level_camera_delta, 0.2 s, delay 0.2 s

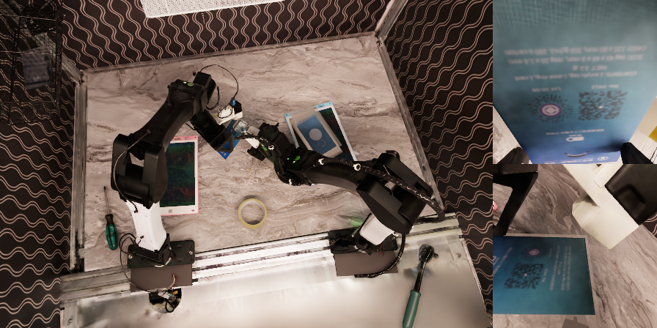R 3 824 373, -48 53 70, 59 -40 70, 0. L -86 838 339, 39 89 -21, 58 -42 -70, 75. Camera 918, -1 95 31, 100 2 0

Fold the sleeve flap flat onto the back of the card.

R491493496498500503500 L500500500500500500490
